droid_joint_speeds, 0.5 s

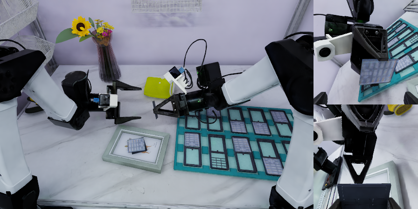R joints 23 105 50 17 -69 3, 294 -7 126, -11 97 -22, 78 -5 -63, 47. L joints -14 111 36 72 75 47, 304 60 141, 1 -100 -1, -73 0 -68, 85. Camera -148 -32 558, 73 5 -68, 5 -100 -2

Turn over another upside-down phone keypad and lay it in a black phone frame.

[0.04, 0.26, -0.27, 1.43, 0.20, 1.08, 0.55, 0.00, -0.01, 0.01, -0.05, 0.01, 0.04, 0.10]
